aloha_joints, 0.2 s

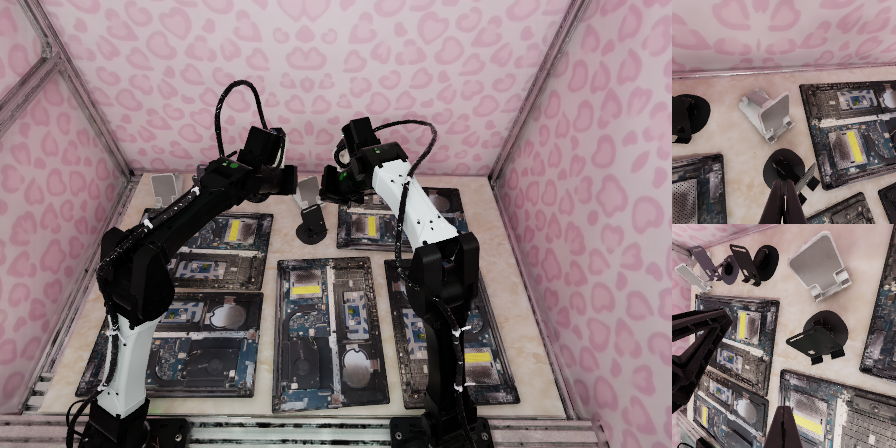R joints 20 121 120 -58 -23 25, 471 -68 205, 31 53 -79, 10 -84 -53, 0. L joints -29 125 119 -37 -2 -20, 528 18 198, 64 -32 -70, -22 -95 23, 0. Camera -139 -80 882, 62 -2 -79, -1 -100 2
[-0.511, 2.182, 2.073, -0.645, -0.026, -0.351, 0.00, 0.342, 2.113, 2.101, -1.016, -0.406, 0.442, 0.00]

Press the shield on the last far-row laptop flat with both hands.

[-0.443, 2.118, 2.145, -0.810, 0.055, -0.290, 0.00, 0.393, 2.109, 2.086, -0.887, -0.372, 0.446, 0.00]
